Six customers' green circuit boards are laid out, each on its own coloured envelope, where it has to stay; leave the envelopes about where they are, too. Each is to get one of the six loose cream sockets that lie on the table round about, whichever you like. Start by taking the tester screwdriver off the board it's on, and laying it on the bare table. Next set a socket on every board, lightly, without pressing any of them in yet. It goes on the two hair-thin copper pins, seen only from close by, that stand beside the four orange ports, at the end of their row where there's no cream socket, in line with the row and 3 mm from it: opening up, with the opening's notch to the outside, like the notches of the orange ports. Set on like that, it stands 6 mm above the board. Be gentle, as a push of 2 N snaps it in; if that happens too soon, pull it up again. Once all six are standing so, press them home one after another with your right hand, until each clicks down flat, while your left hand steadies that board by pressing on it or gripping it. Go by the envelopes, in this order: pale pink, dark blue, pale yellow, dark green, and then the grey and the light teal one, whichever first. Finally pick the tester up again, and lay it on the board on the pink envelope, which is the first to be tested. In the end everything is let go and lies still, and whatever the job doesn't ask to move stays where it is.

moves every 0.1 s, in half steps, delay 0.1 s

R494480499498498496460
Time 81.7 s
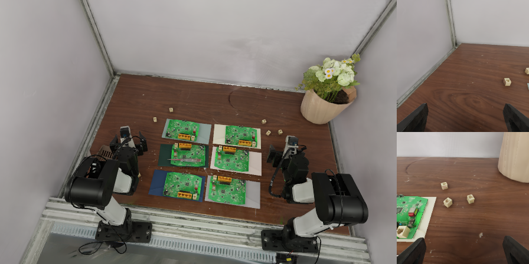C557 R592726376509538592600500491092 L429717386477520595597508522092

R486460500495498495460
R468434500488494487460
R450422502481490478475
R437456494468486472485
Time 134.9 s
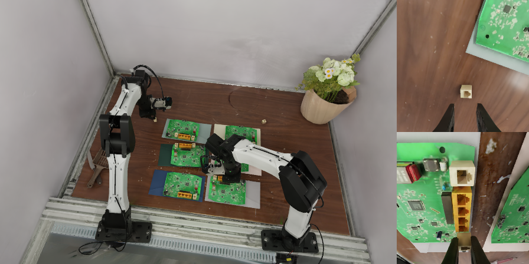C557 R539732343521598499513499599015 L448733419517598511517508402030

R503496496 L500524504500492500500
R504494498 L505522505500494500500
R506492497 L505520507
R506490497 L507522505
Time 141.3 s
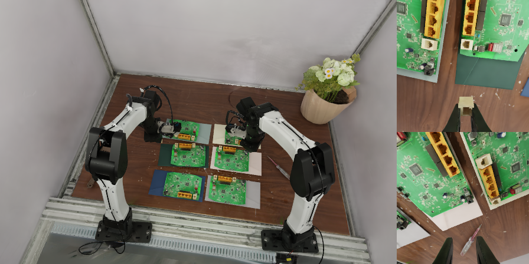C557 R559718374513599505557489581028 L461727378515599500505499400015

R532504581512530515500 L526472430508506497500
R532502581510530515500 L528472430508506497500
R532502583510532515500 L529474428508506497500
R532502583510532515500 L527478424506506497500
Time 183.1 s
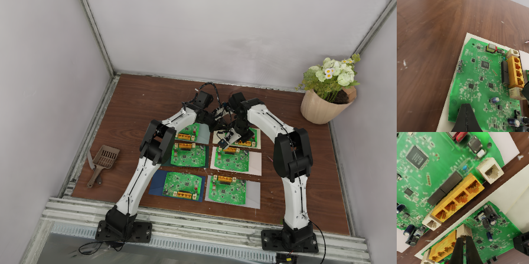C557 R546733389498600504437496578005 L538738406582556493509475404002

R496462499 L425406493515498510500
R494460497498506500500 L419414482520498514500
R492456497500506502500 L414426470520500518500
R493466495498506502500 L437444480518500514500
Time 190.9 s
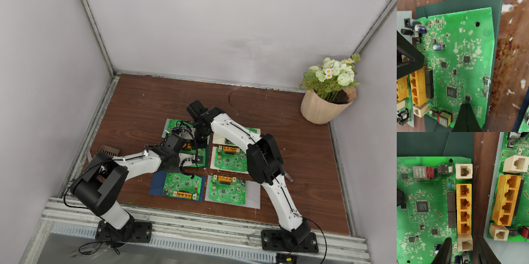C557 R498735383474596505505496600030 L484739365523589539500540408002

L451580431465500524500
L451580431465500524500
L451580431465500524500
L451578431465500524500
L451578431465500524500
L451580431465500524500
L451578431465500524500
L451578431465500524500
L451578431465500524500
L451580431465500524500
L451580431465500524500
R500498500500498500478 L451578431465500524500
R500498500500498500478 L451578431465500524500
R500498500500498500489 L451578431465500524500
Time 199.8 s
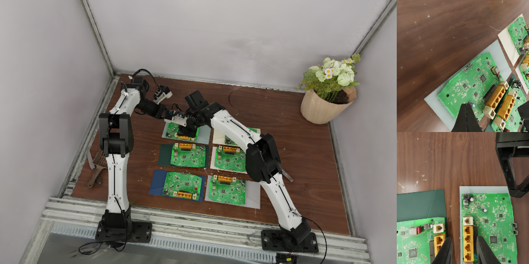C557 R481724394445582514517495598029 L471729415571571502557445439002

R468526520501498510500 L511536511495500493500
R468526520501498510500 L511534511495500493500
R468528518501498510500 L511534509495500493500
R472526516501498510500 L509530509495500495500
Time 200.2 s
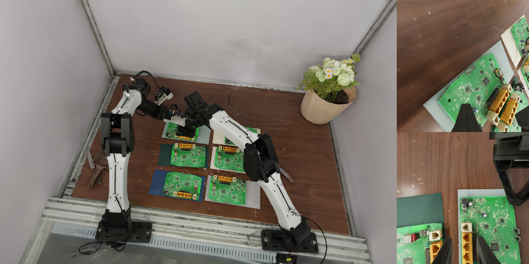C557 R479726395444581514518496598029 L472732415571570502557443441002

R475522513503498508500 L509524507497500494500
R477518513503498508500 L507520505497502494500
R479518511503498506500 L507518505
R481520508503498506500 L504518503
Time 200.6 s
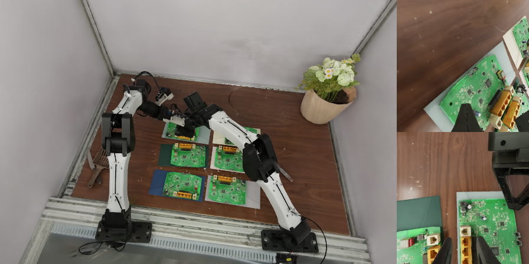C557 R479726395443581514518496598029 L472733416572570502557443441002

R481522508 L504520503
R483520506 L504518500
R490518503 L502512498
R494508503
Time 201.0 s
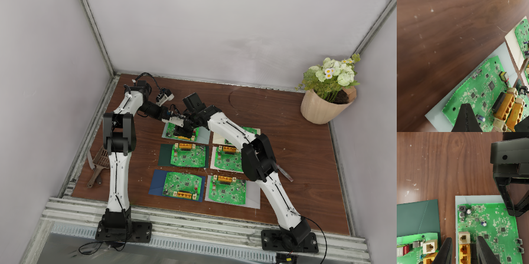C557 R477730396441580514518496598029 L473736416573568500556440442002

R497494504 L500494500
R499488504 L500494500
R500490504
R500494502
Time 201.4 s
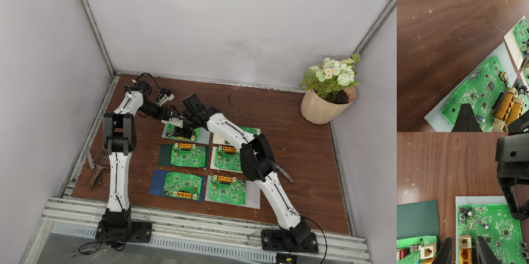C557 R476730396441579514517495598029 L473735417573568500555441441002

R500494502
R502494502
hold
hold
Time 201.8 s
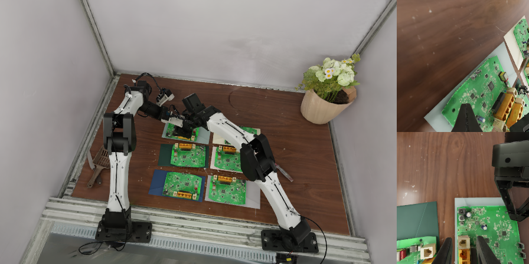C557 R476729397440579515518495598029 L473735417573568500555441441002

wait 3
R502504500 L500508500
R502510500 L500516500
R502512500 L500524498
R502516500 L500532498
R502522500 L500530500
R504524500 L498524502
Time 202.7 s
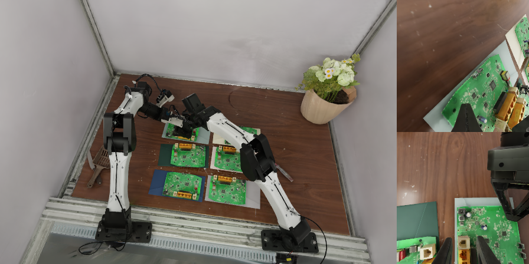C557 R476730397440579515518495598029 L473737416573568500555440442002

R502524500 L496530500498498502500
R502522502 L493540495497498504500
R500522502 L489554489491498509500
R502524502 L484562488490498513500
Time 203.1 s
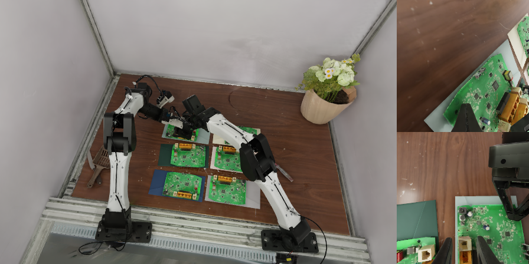C557 R476731397440579515518495598029 L473738416574568500555440442002

R502524500 L483560490490498515500
R502522500 L480572486488498518500
R502516500 L476580483487498522500
R502518500 L475586479485498522500
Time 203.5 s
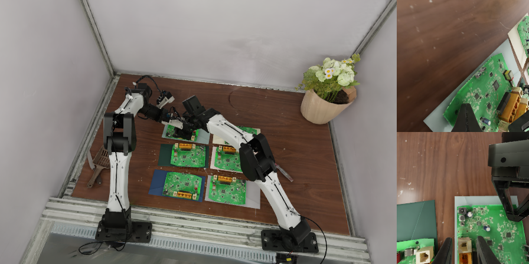C557 R476732397440579515518495598029 L473738416574568500555440442002

R504518500 L473592477483498524500
R504518500 L471596475481498525500
R504516500 L469602474481498527500
R500510500 L468606470479498529500
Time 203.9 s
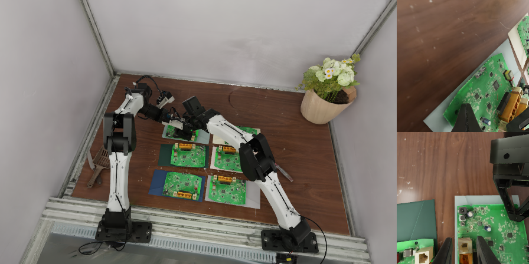C557 R476733397440579515518495598029 L473738416574568500555440442002

R500508500 L466612468477498529500
R500508500 L464614468478498531500
R502508500 L464612468478498531500
R500504500 L464612468478498531500
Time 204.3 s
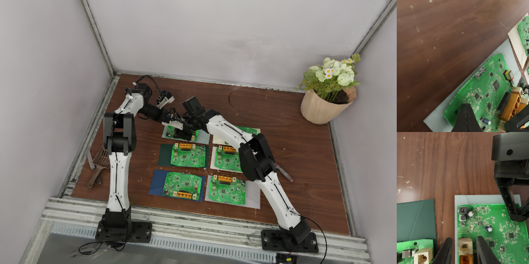C557 R476734396440579515518495598029 L473738416574568500555440442002

L466612468478498531500
L466612468478498531500
L464612470478498531500
L464612470478498531500
L464612470480498531500
L466612470480498531500
R500498500500498500479 L466612470480498531500
R500498500500498500479 L464612468478498531500
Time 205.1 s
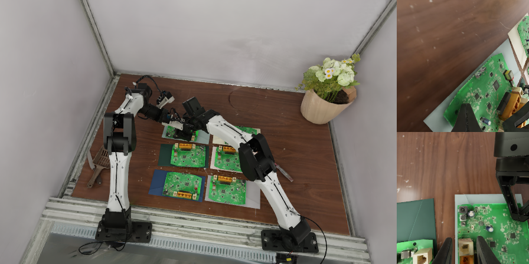C557 R476735396440579514518495598025 L473738416574568500555440442002

R500498500500500500489 L464612468478498531500
R500498498498498500494 L464612468478498531500
R500498500498500500494 L464612468478498531500
R500498498498500500494 L464612468480498531500
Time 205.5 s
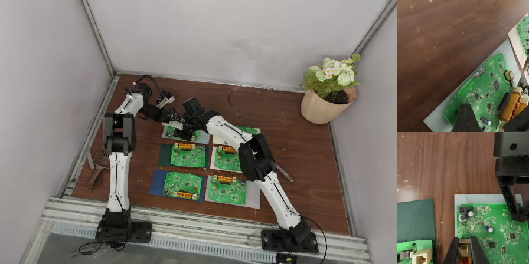C557 R476735397440579514517495598015 L473738416574568500555440442002

R503508496498500498490 L464612470480498531500
R507520495497500494490 L466612468478498531500
R511536495495502493490 L464612468478498531500
R517552492493502489490 L464612468478498531500
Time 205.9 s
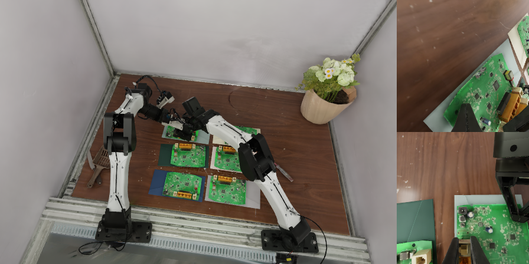C557 R476735397440579514517495598014 L473738416574568500555440442002

R527578489490504481490 L464612468478498531500
R536602483487506475490 L464612468480498531500
R538608481487506473490 L466612470480498531500
R542608481484508472490 L464612468478498531500
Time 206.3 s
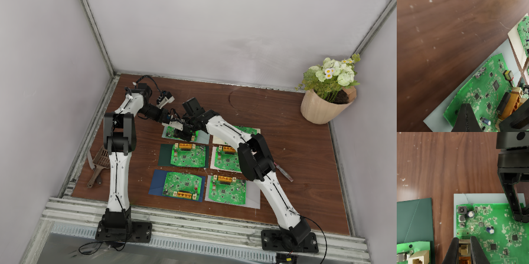C557 R476736397441579514517496598014 L473738416574568500555440442002

R542608481485508474490 L464612468478498531500
R542606481485508474490 L466612468478498531500
R542606481485508474490 L464612468480498531500
R540604481485508474490 L464612468480498531500
R530578484490506481490 L466612468478498531500
R521552489493504489490 L464612468478498531500
R511526493495502495490 L464612468478498531500
R502502498500500500490 L464612468478498531500
R501502496 L464612468478498531500
R502504498 L464612468480498531500
R502504498 L464612470480498531500
R504504498 L464612468478498531500
R504504498 L466612468478498531500
R504504498 L464612468478498531500
R502504498 L464612468478498531500
R502504498 L464612468478498531500
R502504498500502500515 L464612470480498531500
R504504498500502500515 L464612470480498531500
R504504498500500500512 L464612470480498531500
R499488504 L466612468478498531500
